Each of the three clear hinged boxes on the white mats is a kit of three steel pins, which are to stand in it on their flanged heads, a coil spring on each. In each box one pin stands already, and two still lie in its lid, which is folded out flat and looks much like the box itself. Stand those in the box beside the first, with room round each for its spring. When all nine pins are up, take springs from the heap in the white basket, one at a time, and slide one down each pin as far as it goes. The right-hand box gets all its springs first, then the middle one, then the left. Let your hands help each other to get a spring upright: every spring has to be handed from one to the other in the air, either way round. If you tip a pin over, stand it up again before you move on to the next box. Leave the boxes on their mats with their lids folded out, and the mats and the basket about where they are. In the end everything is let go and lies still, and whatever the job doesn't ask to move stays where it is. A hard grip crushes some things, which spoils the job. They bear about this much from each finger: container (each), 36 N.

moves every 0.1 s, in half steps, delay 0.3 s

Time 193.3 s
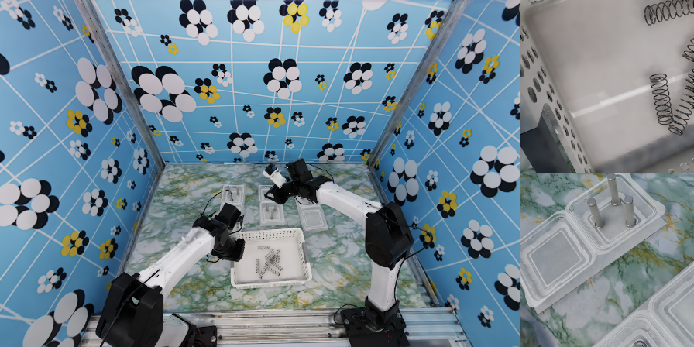C548 R512680381435569531556516581031 L483693324524597505594478475031

R556476428487478501500 L557498510514518512500
R566480415485476500500 L571500508513522514500
R552480429487482501500 L556498504511518510500
R547480432490482502500 L547498508511514510500
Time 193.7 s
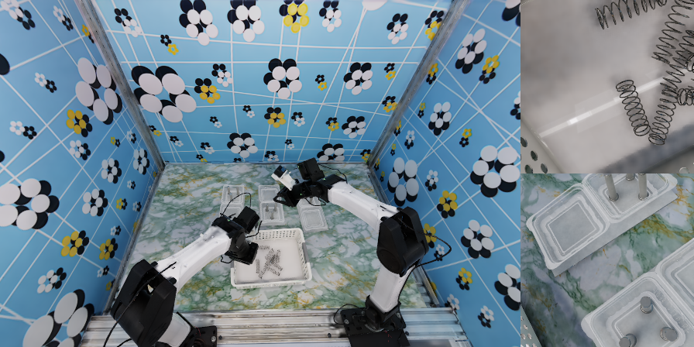C548 R521678373434571522550521584031 L494696324517598505592486462031

R539484435488482503500 L542496506511514510500
R541486434488482503500 L545496509510514509500
R539484439490484502500 L542496501508514509500
R534486442490486502500 L531494502508512508500
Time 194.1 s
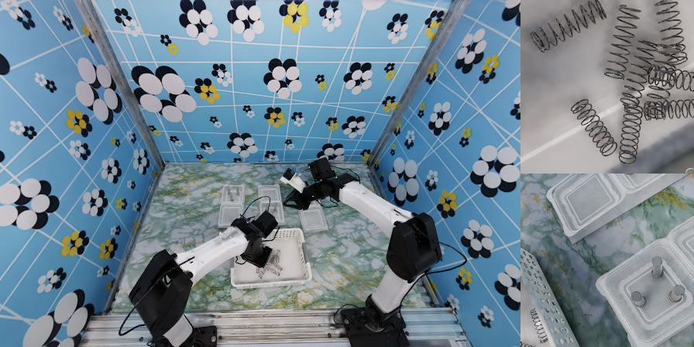C548 R529675367433573515545524586031 L503698323513599506588492453031

R524486446493488503500 L523492503507508506500
R521488452493488503500 L519492505507508506500
R520488456493490503500 L520492502507508506500
R519486459493490503500 L523492503507508506500
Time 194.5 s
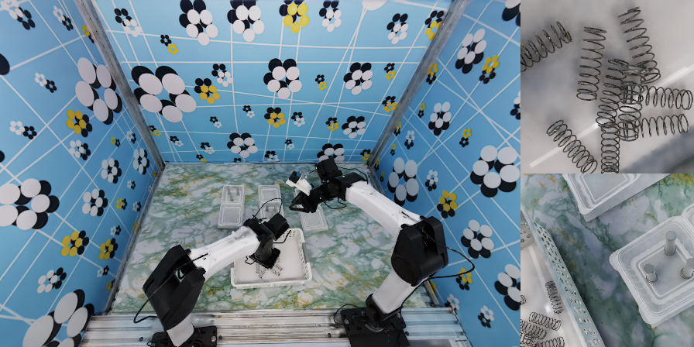C548 R534674363433574510542526587031 L508699323510599506585495447031

R519484459493492505500 L522492501506508504500
R517482460493492505500 L520492502506508504500
R513480464496492506500 L514492503506506504500
R508484468496494506500 L511492504506506504500
